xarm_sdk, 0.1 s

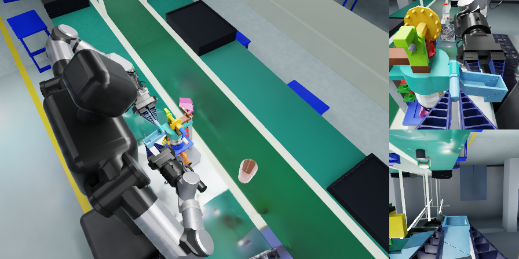R 160 26 233, -8 96 -26, -100 -8 1, 32. L 230 84 294, 6 -96 -29, -100 -7 3, 13. Camera 26 -536 1228, 29 45 -84, 83 -55 0
right.set_servo_cartesian([160.2, 25.8, 233.0, 177.8, 74.7, -87.8])
right.set_gripper_position(261)
left.set_servo_cartesian([230.0, 84.4, 293.7, 174.9, -73.3, -81.0])
left.set_gripper_position(103)

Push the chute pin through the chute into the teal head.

right.set_servo_cartesian([160.1, 25.7, 233.0, 177.8, 74.7, -87.9])
right.set_gripper_position(146)
left.set_servo_cartesian([229.6, 81.1, 294.7, 174.2, -73.4, -80.4])
left.set_gripper_position(0)
